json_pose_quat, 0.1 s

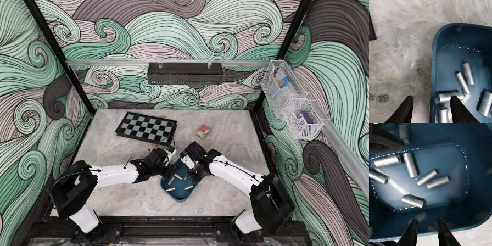R 229 -118 93, 17 19 -97, 67 -74 -2, 27. L 288 -1 72, 46 -47 -75, -58 -80 15, 49. Camera -131 -64 909, 65 -1 -76, 0 -100 1
{"right": {"position": [0.229, -0.118, 0.093], "rotation": [0.056, -0.926, -0.355, -0.115], "gripper": 0.027}, "left": {"position": [0.288, -0.001, 0.072], "rotation": [0.173, 0.897, -0.267, 0.307], "gripper": 0.049}}

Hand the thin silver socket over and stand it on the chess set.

{"right": {"position": [0.223, -0.099, 0.083], "rotation": [0.080, -0.885, -0.445, -0.116], "gripper": 0.025}, "left": {"position": [0.290, 0.037, 0.097], "rotation": [0.171, 0.885, -0.306, 0.306], "gripper": 0.050}}
